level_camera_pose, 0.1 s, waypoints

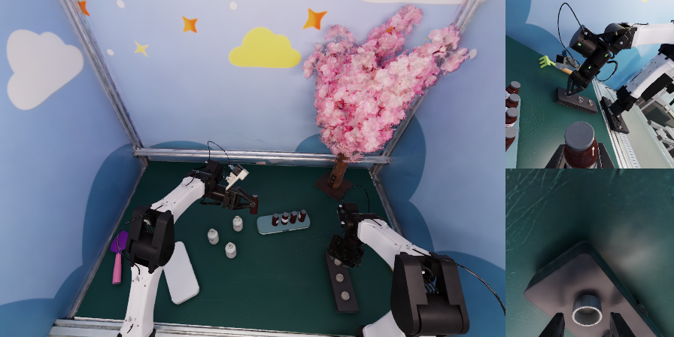R 301 812 319, 0 100 -2, 82 -1 -57, 37. L -1 655 451, 95 7 -29, -18 -63 -75, 25. Camera 860, 0 73 68, 100 0 0
R575703330500600498582499443037 L500664363595507471482437425025

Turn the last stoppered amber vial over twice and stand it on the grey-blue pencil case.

R575704330499600499582500443038 L500664363595507471505400492000
